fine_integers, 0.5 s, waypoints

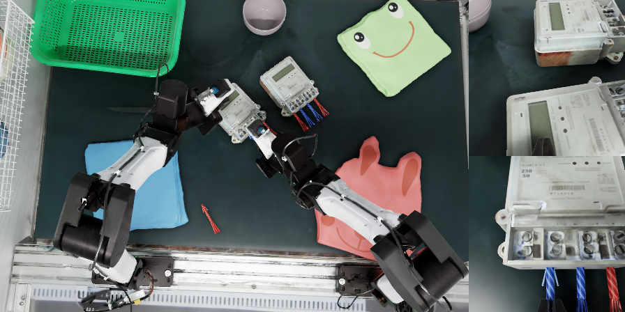R 333 3 32, 48 50 -71, 71 -70 -1, 5. L 429 98 64, 48 -67 -57, -82 -58 -2, 0. Camera 175 59 940, 13 1 -99, 4 -100 0
33345,328,3173,-24537,-10247,-9951,498,42912,9811,6351,21831,-11449,11629,0

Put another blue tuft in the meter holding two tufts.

34610,1434,3154,-24557,-10216,-9969,0,42418,10056,5499,22087,-11292,11203,0
